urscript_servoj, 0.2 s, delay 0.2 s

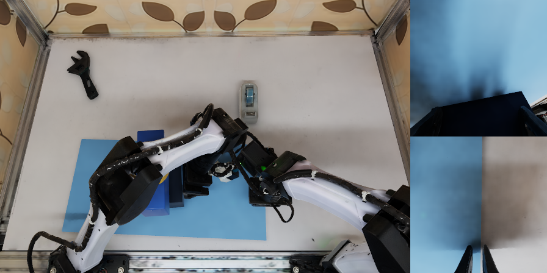R joints 41 90 46 -46 1 44, 178 -148 15, 1 0 -100, -4 -100 0, 10. L joints -51 131 101 -85 -5 37, 225 59 31, -20 38 -90, -98 -7 19, 85. Camera -2 -1 857, 40 1 -92, 0 -100 -1
servoj([0.7170, 1.5783, 0.8014, -0.7945, 0.0116, 0.7612]) # right
rq_move(229) # right
servoj([-0.8838, 2.2819, 1.7552, -1.4783, -0.0855, 0.6472]) # left
rq_move(23) # left

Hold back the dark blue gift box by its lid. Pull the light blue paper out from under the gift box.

servoj([0.7150, 1.5906, 0.7972, -0.7991, 0.0060, 0.7603]) # right
rq_move(255) # right
servoj([-0.8838, 2.2827, 1.7574, -1.4872, -0.0846, 0.6440]) # left
rq_move(26) # left
